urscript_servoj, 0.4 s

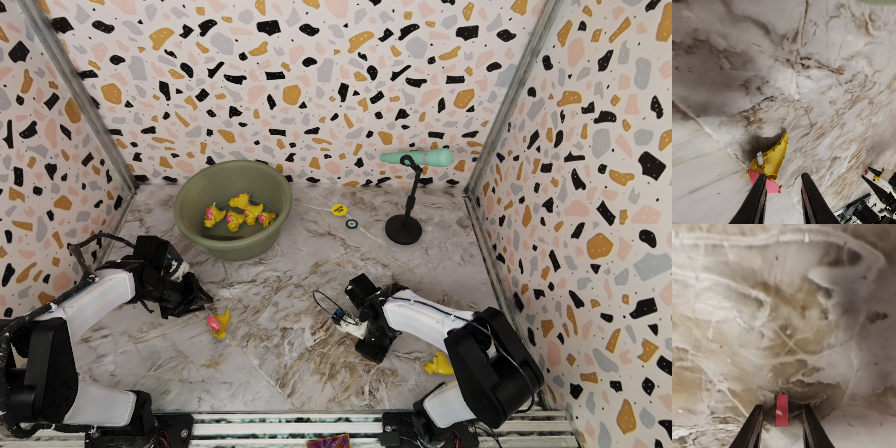R joints 33 82 40 -49 0 -24, 167 -198 13, -1 -1 -100, 84 -54 0, 28. L joints -1 82 47 -41 28 -30, 267 220 72, 21 -47 -86, 36 -78 52, 24. Camera -161 -72 876, 65 -4 -76, -2 -100 3
servoj([0.5690, 1.4310, 0.6904, -0.8534, -0.0043, -0.4272]) # right
rq_move(177) # right
servoj([-0.0196, 1.4231, 0.8155, -0.7195, 0.4802, -0.5196]) # left
rq_move(189) # left

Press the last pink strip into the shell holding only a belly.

rq_move(175) # right
servoj([-0.0001, 1.4634, 0.7299, -0.5591, 0.4468, -0.5470]) # left
rq_move(192) # left
